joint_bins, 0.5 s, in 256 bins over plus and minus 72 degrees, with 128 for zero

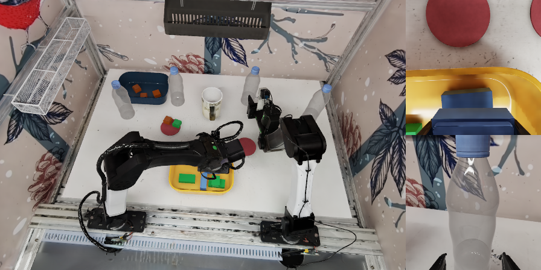R joints 12 125 53 70 0 0, 536 -191 113, 98 21 -6, 21 -98 0, 48. L joints -65 108 78 -47 -19 -62, 221 -28 77, 38 -4 -92, -2 -100 3, 63. Camera -192 -7 946, 53 3 -85, 7 -100 1

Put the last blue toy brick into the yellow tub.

128 128 128 128 128 128 138 128 130 124 133 128 128 59
